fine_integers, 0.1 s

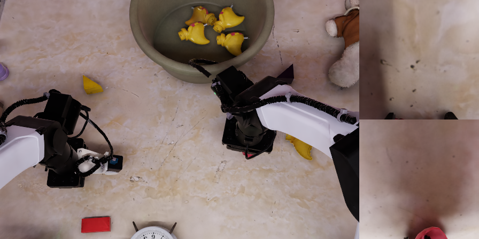R 277 -110 17, -1 -1 -100, -21 -98 2, 14. L 213 267 13, -2 0 -100, -100 -2 2, 44. Camera -7 -1 850, 39 4 -92, 2 -100 -4
27683,-11012,1660,31092,-3230,-92,1426,21307,26658,1342,22294,-21940,-162,4415

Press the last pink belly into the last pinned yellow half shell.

27803,-10840,2347,31176,-3386,-87,838,21306,26652,1343,22322,-21914,-164,4350
